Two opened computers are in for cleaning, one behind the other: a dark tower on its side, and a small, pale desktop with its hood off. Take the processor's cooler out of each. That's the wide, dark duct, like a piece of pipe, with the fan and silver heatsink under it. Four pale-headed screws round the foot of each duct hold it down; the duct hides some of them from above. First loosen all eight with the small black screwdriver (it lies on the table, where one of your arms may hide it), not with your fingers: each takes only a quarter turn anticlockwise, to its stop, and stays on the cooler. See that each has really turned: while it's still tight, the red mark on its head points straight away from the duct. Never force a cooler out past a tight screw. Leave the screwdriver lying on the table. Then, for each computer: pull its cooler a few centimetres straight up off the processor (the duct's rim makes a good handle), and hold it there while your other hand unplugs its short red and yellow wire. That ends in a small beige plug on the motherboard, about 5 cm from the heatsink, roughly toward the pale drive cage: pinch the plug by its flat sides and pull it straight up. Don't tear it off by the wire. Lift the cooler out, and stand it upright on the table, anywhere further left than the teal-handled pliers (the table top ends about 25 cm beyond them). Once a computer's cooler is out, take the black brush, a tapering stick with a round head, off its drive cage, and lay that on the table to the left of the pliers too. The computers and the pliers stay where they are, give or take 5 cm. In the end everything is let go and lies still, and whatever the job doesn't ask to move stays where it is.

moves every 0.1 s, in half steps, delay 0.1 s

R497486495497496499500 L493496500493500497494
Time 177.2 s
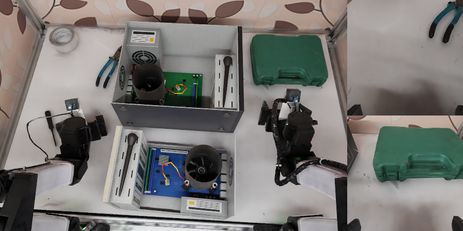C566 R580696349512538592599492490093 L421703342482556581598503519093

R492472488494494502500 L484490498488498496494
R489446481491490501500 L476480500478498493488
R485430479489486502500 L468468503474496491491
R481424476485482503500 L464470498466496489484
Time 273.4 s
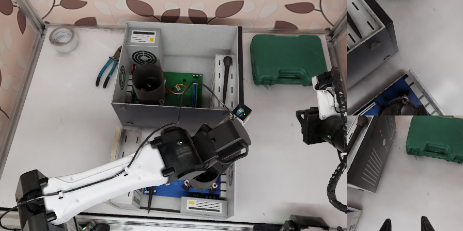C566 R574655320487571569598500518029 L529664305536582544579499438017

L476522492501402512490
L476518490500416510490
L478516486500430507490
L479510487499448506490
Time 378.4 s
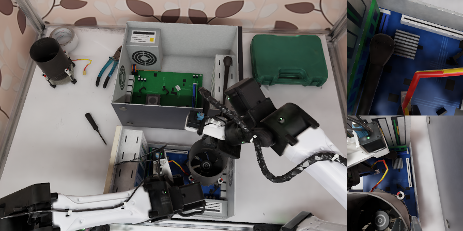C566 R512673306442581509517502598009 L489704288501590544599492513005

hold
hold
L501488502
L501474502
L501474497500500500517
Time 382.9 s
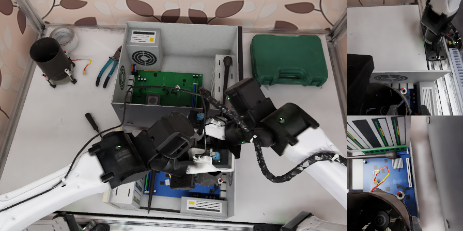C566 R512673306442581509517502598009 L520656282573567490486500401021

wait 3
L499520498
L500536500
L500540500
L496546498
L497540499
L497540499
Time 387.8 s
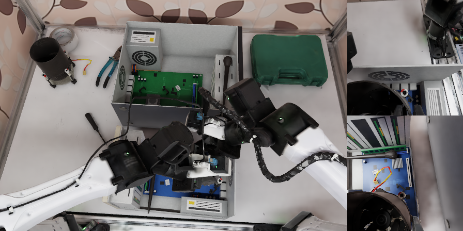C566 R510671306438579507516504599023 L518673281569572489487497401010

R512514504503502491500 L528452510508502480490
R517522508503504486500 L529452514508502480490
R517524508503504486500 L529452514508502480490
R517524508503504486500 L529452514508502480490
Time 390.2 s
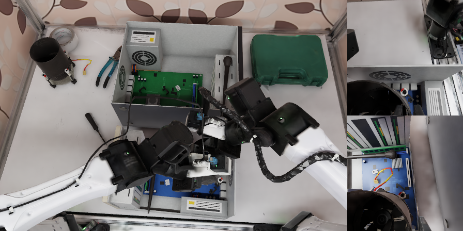C566 R512673307442581509517501599024 L521667283575566491487502401010

hold
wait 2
R499474498
R501448497
R509426506501506502500
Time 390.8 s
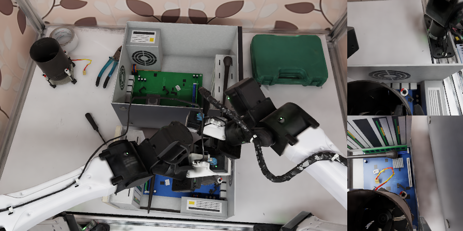C566 R512672306442581507517503599024 L521667283575566491487502401010

R517412515502512503500
R550432534501532504500
R576450552499548503500
R598468552497562502500
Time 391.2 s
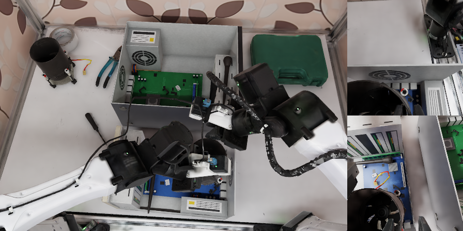C566 R517662312442580515528502596024 L521667283575566491487502401010

R605466547502568503500
R614472529506574501500
R623488518503580498500
R626502511502584496500 L484478498499500506490
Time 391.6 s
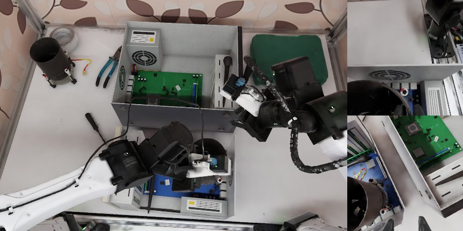C566 R535659317449580533559504581024 L521667283575566491487502401010

R630506513502586496500 L469456497498500508490
R630508513502588496500 L460424501500494510490
R633506514504588495500 L458398506500490507490
R628504514505586494500 L467380513501478504490
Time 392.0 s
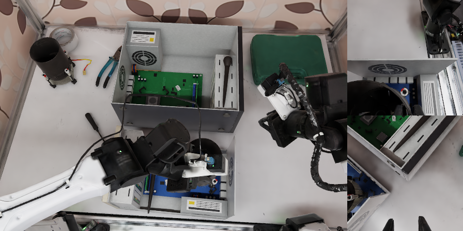C566 R555662317468582548587505550024 L517659282573568491487501401010

R627502513505584494500 L472378519499468506490
R607498512505570494500 L474380522497456509490
R592494510508560494500 L476380526495450511490
R557490509508540494500 L480388523493450512490
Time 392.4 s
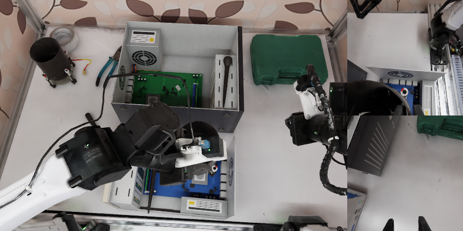C566 R572665318488583554599504517024 L514635284576565504502504400010

R536486507508524494500 L483406528492448513490
R520482508511514495500 L472440544490444517490
R518482509511512495500 L458460553489440520490
R517482508511510495500 L424488573488432518490
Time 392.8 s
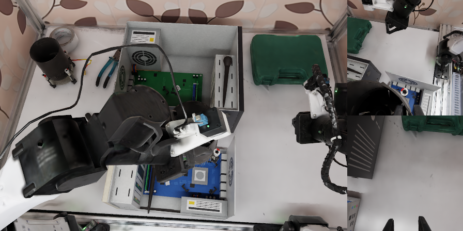C566 R575665318491583555599504510024 L512615287575564518522502402010

R517484508510510493500 L399504593491424516490
R513486505508508494500 L376520609491420516490
R511492505505506497500 L360516614495416511490
R505496504 L356510612498416508490
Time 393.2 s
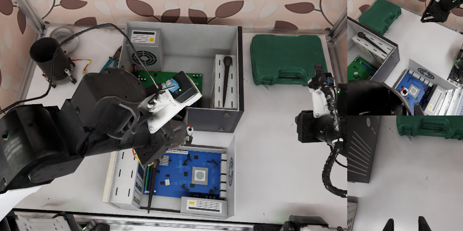C566 R577664319495581558600501506024 L496614301562568539554500416010

L358510608497418507490
L363508608497420507490
L366512608497420507490
L363510605497422507490
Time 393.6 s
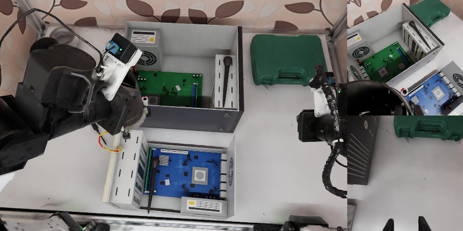C566 R577663319496581558600501506024 L474614317542569559582499442010

L363508605499422506490
L364510602499424506490
L366516601499426506490
L364530592499432506490
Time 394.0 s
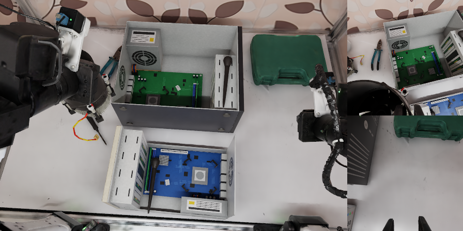C566 R577663319496581558600501506024 L452615331519570569597499475010

L362536585501436504490
L359550577501444504490
L358558568501448504490
L359558562503452505490
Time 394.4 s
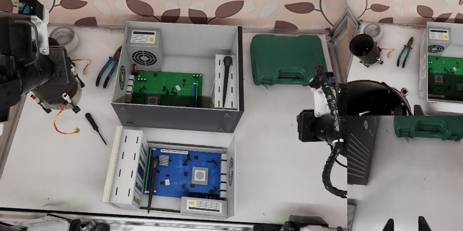C566 R577663319496581558600501506024 L430624342497572569600500504010

L362550557506456505490
L374544557511460505490
L380544555511464505490
L402564555509468506490
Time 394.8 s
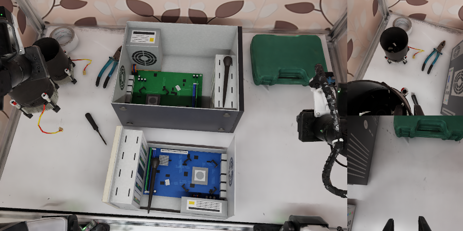C566 R577663319496581558600501505024 L409634348483572567597500525010

L417582556506472505490
L436602556505476507490
L444606553505476507490
L451600548505478507490
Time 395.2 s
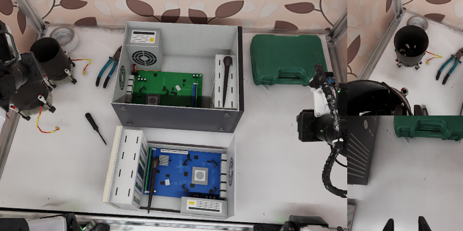C566 R577663319496581558600501505024 L402650352478573565595500533010

L455590545507478507490
L461576539507480507490
L466568532507482507490
L469554526507484507490
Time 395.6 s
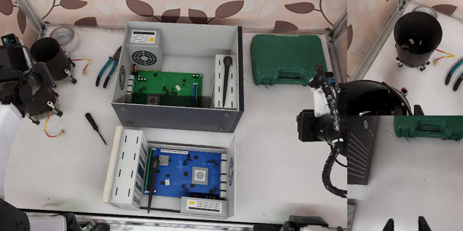C566 R577663319496581558600501505024 L400664356476573564594500535010

L470546520506484505490
L471540517505486507490
L471538515502486506490
L472538512502486506490
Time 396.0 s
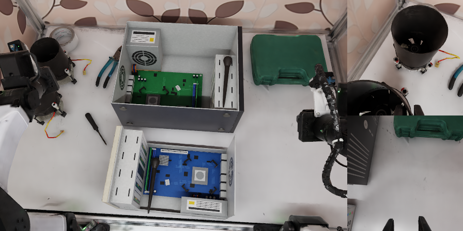C566 R577663319496581558600501505024 L400669358476571566593499536010

L473538506499486506490
L472538505499486506490
L472536505497486507490
L472538505497486507490
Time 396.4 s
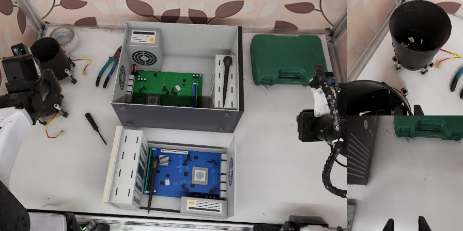C566 R577663319496581558600501505024 L400673358476570567593498535010

L473538504497486507490
L472532502497486507490
L472526502497486507490
L473518504497486507490
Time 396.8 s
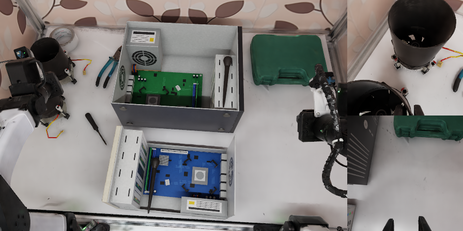C566 R577663319496581558600501505024 L400675359476570567593499536010

L473518504496486505490
L474518501496486505490
L474518501496486505490
L476514500496488505490
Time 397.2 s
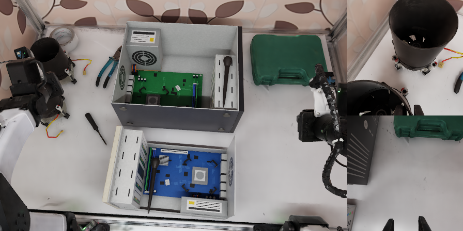C566 R577663319496581558600501505024 L399676359474570566593499537010

L480508499498490504490
L484508498498492504490
L489510498497496502490
L491510497
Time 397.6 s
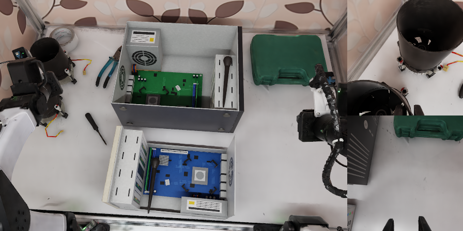C566 R577663319496581558600501505024 L397676359471569566591500541010

L495510496
L495508496
L495508496
L495508496
L497508495
L499508496
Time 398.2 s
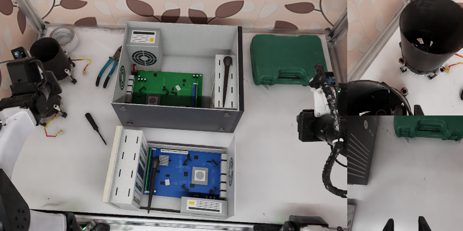C566 R577663319496581558600501505024 L396676360470569566591500541010

L499508496
L499508496
L499508496
L501508494
L501508494496500501518
L499508496496500501518
L501508494496500501515
L515500497
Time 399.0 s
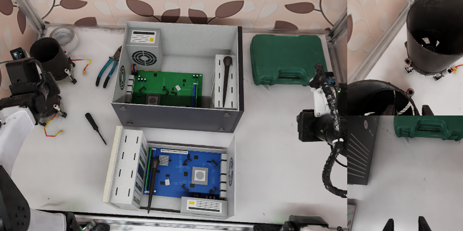C566 R577663319496581558600501505024 L394678359468569564591503542026

L518498498
L517498496
L515454497
L514410495
L535384495502504496500
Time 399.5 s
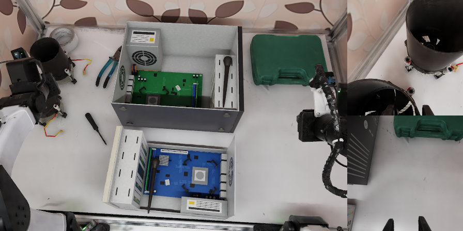C566 R577663319496581558600501505024 L395676359468572562591504542026

L560374496507508495500
L612418487505514494500
L646462480499520491500
L666492477498522489500
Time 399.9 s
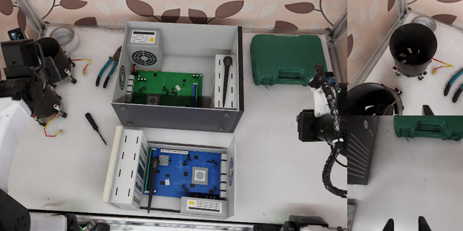C566 R577663319496581558600501505024 L409660360474569567594503534026

L665496480500520490500
L662488482503516491500
L660484483505516489500
L659482489505514489500
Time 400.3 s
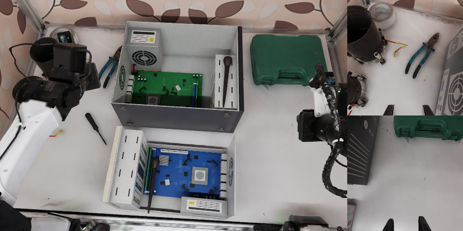C566 R577663319496581558600501505024 L439661356486571569598501518026

L659486496505514489500
L662496496503514491500
L661500495502514492500
L662498493503516491500
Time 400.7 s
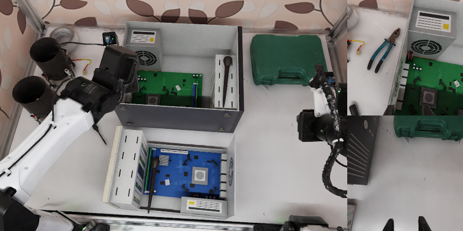C566 R577663319496581558600501505024 L467660355497571571600499505026

L664494495502516489500
L664494495502516489500
L665496494500518490500
L666500491500518493505
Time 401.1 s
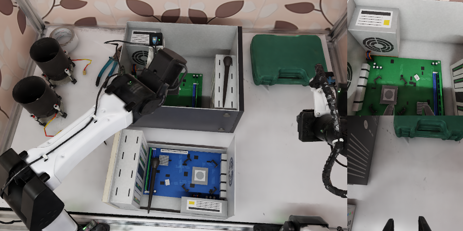C566 R577663319496581558600501505024 L495660354509569571600495492027

L665504490500520493505
L647504489498516494500
L627506488497514495500
L593506490498510497500
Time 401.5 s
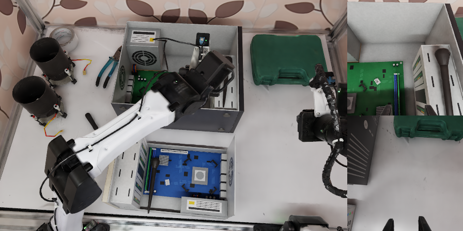C566 R577663319496581558600501505024 L521660353519568571598493481031

L568508490496508498500
L545510491494506499500
L539510493496504498500
L526512492496504498500
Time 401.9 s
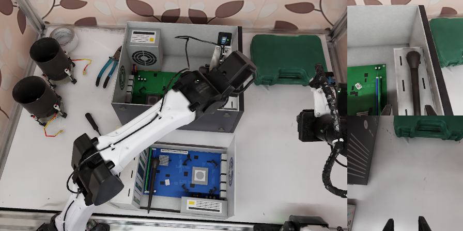C566 R577663319496581558600501505024 L529659353522568570597492478031

L519512489
L516510492
L514510493
L515510494
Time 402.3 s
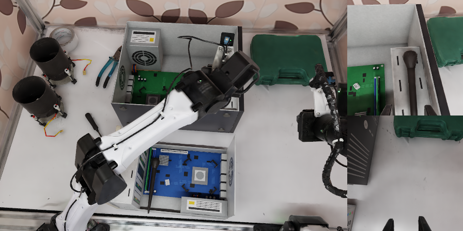C566 R577663319496581558600501505024 L530659353522568570597493477031

L515510494
L515508494
L511506495
L508502497
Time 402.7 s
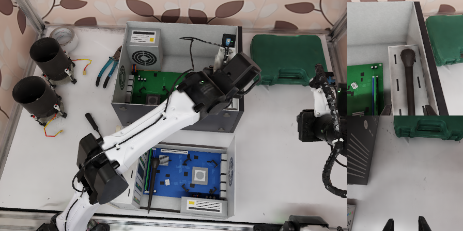C566 R577663319496581558600501505024 L532661352523569569597492476031

L502498499
hold
hold
hold
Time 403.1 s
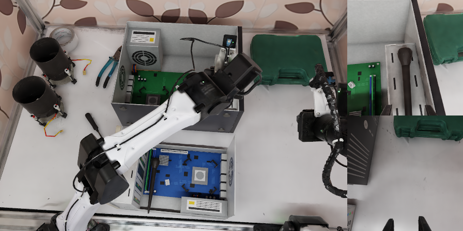C566 R577663319496581558600501505024 L532661352523569569597491476031

L506516520504500499500
L510530537506500498500
L515538543507500500500
L512546543506500501500
L506542542507500503500
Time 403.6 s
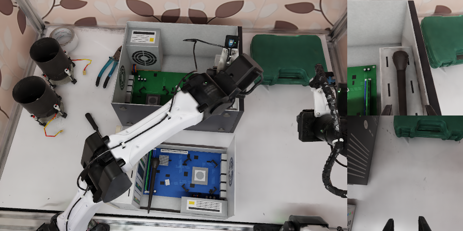C566 R577663319496581558600501505024 L535666355524568569597490476031

L503530537507500500500
L501522530507500500500
L500524524
L497530521
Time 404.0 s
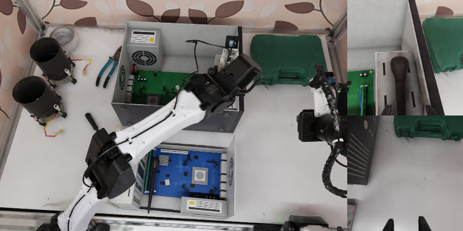C566 R577663319496581558600501505024 L536668359525565571596489476031

L496534519
L494536519
L494536519
L492532517
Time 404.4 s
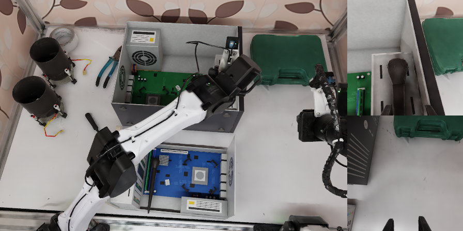C566 R577663319496581558600501505024 L537670360525565571596489476031

L493526514
L492520513
L492518510
L491520508
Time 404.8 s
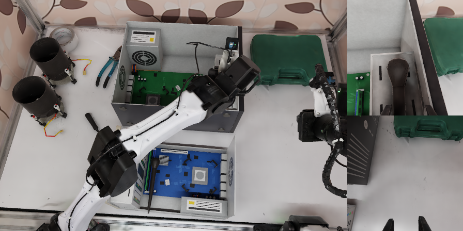C566 R577663319496581558600501505024 L537672361525565572596489476031

L491516508
L495510506
L498500504501500502469
L500498500502500499469
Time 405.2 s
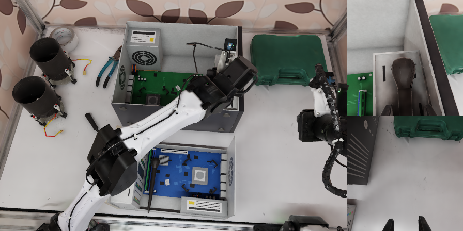C566 R577663319496581558600501505024 L536674362524565572597491476012

L500500500500500500487
L499500498500500500489
L498500497500500500489
L498502497498500501489
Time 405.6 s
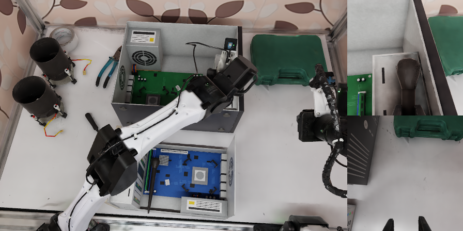C566 R577663319496581558600501505024 L536674362525565572596491476012

hold
L498502497
L498502497
L498502497
L498502497
L498502497
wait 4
L488462489
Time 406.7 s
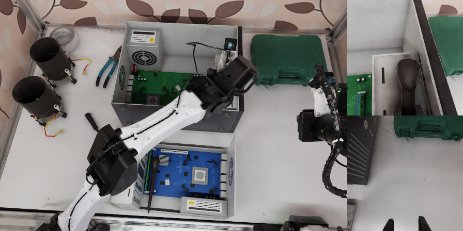C566 R577663319496581558600501505024 L536674362524565572597491476012

L480424482
L465394473
L456364467505500494490
L435370465508498490490
